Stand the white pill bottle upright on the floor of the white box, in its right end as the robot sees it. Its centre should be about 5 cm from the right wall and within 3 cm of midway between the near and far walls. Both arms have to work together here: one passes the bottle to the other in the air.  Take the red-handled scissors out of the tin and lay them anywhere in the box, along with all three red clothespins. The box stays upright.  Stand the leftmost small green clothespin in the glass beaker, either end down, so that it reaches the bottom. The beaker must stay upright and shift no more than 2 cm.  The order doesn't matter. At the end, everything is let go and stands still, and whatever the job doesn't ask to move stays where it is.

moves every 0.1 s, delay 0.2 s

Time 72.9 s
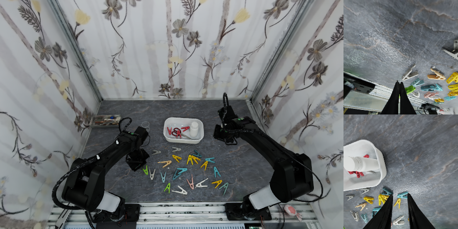C551 R566689362493594533594517472029 L465706325512599487574500567003

hold
L500499505503501500498
L500498510505500501498
L499495521512500504498
L499493532518500506498
L497490542523500508498
L496489548526498509498
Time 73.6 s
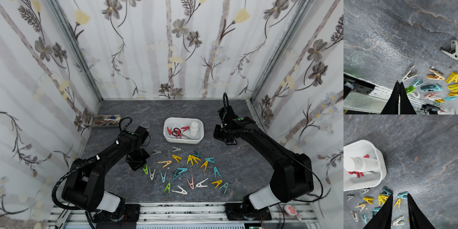C551 R566689362493594533594518472029 L465705328509599493575498566003

L495489551527498510498
L494488552528497510498
L494486554529497510498
L494484555530497510498
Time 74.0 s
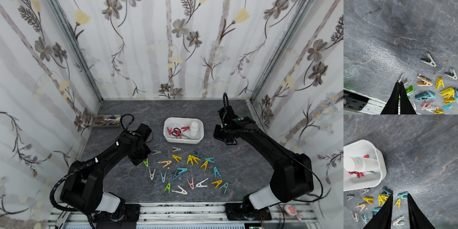C551 R566689362493594533594518472029 L465703337502599511577491564003

L495483556531497510498
L495483556531497510498
L494484555531497510498
L493486553530498511498
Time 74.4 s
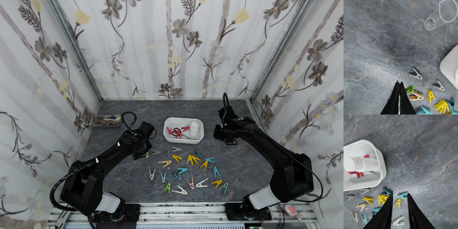C551 R566689362493594533594518472029 L464699350493594535577483561003

L493488551529498512498
L493488551529498512498
L494487552529498511498
L494485552530498511498
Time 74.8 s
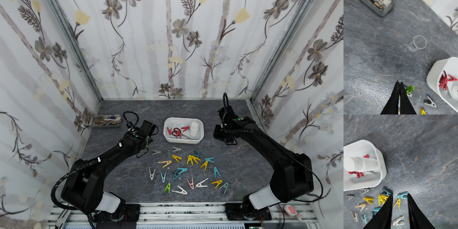C551 R566689362493594533594518472029 L462695364484581557579475556003

L494482552531498511498
L493481549530498510498
L494482539524498508498
L494481534522498506498
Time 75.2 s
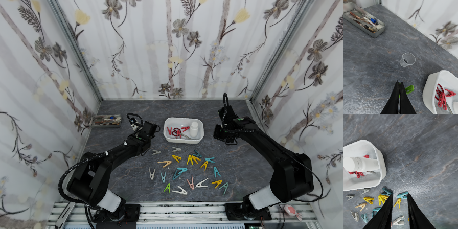C551 R566689362493594533594518472029 L462694376478563574582471549003

L493482530521497505498
L492486526519497505498
L492489522516497505498
L493489519514497504498
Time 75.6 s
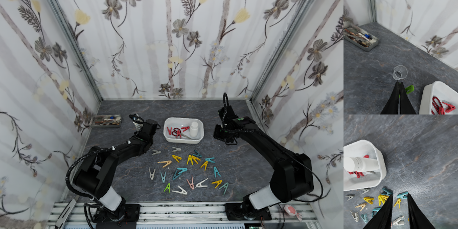C551 R566689362493594533594517472029 L462690385475548584585469543003

L493491516513497503498
L493495514511497502498
L492498513510497502498
L492500512510497502498
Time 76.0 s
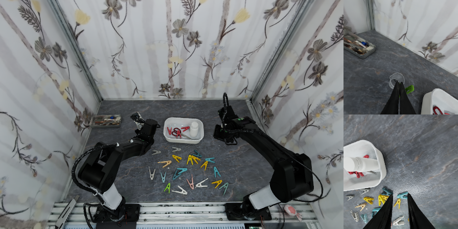C551 R566689362493594534594517472029 L462688390474539588586468540003

L492500510509497501498
L493499507507497501498
L493497504506497500498
L493497503505497500498
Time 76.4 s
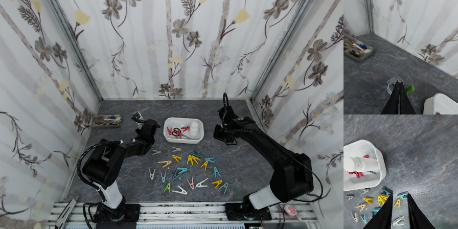C551 R566690362493594533594517472029 L462689393473534590587468538003

L493498502504497500498
L493499502504497500498
L494500502503497500498
L496500501503498500498
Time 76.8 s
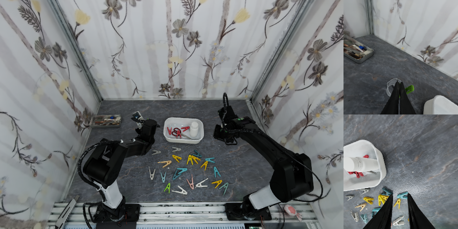C551 R566690362493594533594517472029 L461688393472532590586467538003

L498498501
L499497501
L500498501
hold
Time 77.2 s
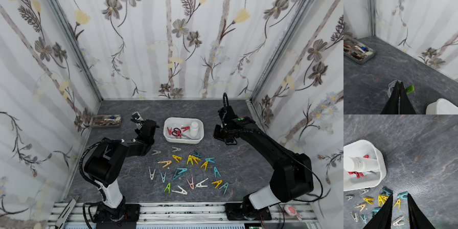C551 R566690362493594533594517472029 L460689394470530591586466539003

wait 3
L499502502
L498502505
L497506509
L497507513
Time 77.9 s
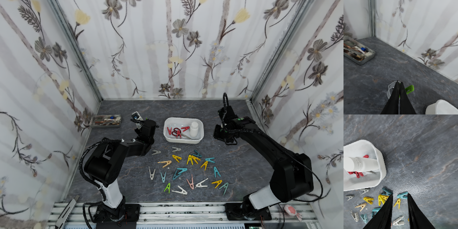C551 R566690362493594533594517472029 L459688394470530591585466539003

L501508512
L504507510502502498498
L507507508502503498498
L507508506503503498498
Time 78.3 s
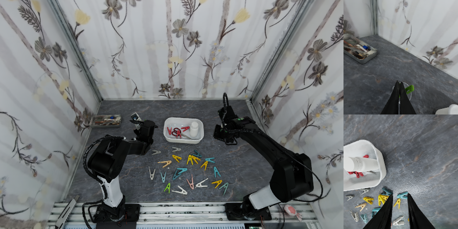C551 R566690362493594533594517472029 L457694395468532589585469542003

L506511505503502498498
L505513504502502498498
L504511502
L504508501
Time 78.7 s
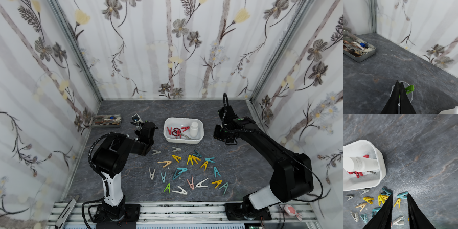C551 R566690362493594533594517472029 L457698397468531590585468541003

L504503501
L504500501
L504500501
L503501501
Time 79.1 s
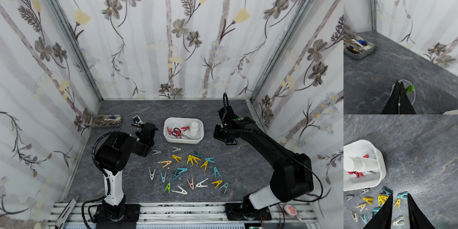C551 R566690362493594533594517472029 L458701397469531590585467541003

L503501500500502499514
L503501500500502499513
L503501500500502499510
L502501500
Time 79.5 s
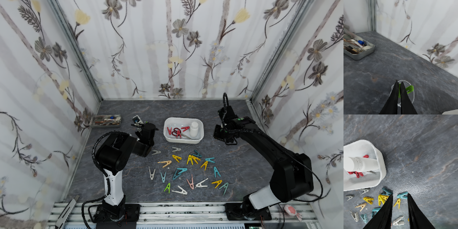C551 R566690362493594533594517472029 L458700397469530590585467540010

hold
hold
L500495500
L500489499
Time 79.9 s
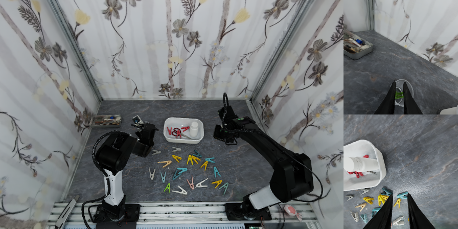C551 R566690362493594533594517472029 L459701397471530591586466539014

L503478490
L506467481
L508463474
L509469472
L506483473
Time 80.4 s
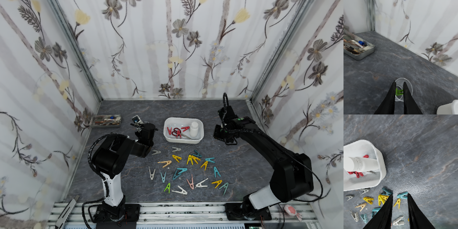C551 R566690362493594533594517472029 L459696394472531591586467538014

L502492476498496501500
L499494483498496501500
L499491486500496500500
L498490487500497500500
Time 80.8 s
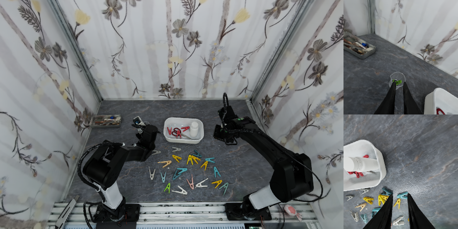C551 R566690362493594533594517472029 L463691387473531591586466537014

L499489487
L500488488
L500488488
L500490487
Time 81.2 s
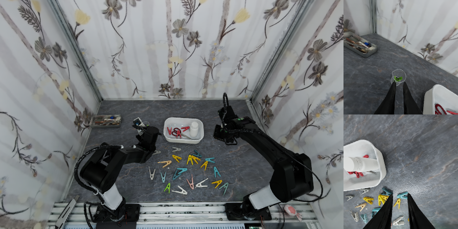C551 R566690362493594533594517472029 L463690384472531591586467538014

L499491489
L498491492501497500500
L497492494501497500500
L497493495
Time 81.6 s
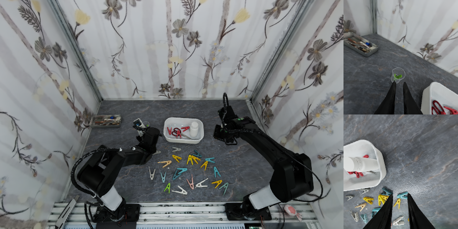C551 R566690362493594533594517472029 L464689382472531591586467538014

L498492495
L498492496
L498493497
L498496498
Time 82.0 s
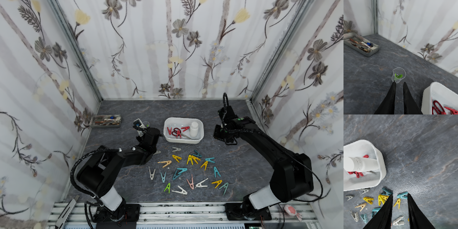C551 R566690362493594533594517472029 L464688381471531590586467539014

hold
hold
hold
hold
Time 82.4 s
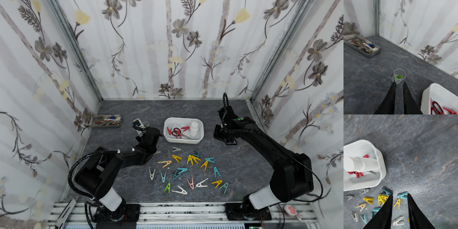C551 R566690362493594533594517472029 L463687381469531590585467540014

hold
hold
hold
hold
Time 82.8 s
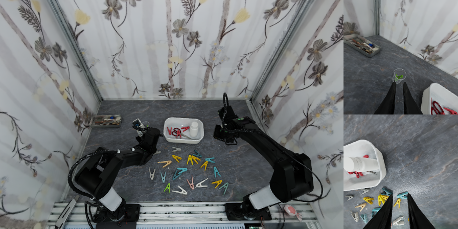C551 R566690362493594533594517472029 L463687381469531590585467540014

hold
hold
hold
hold
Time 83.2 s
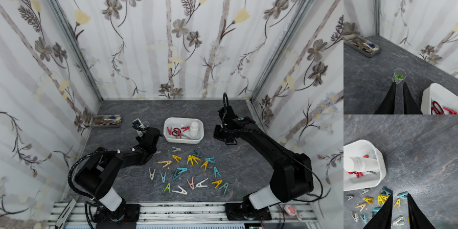C551 R566690362493594533594517472029 L463687381469531590585467540014

hold
hold
hold
hold
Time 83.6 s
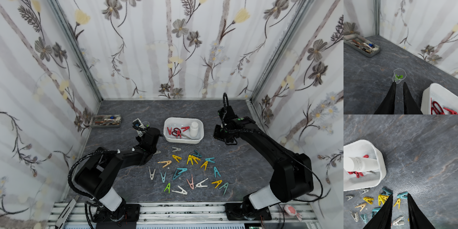C551 R566690362493594533594517472029 L463687381469531590585467540014

done
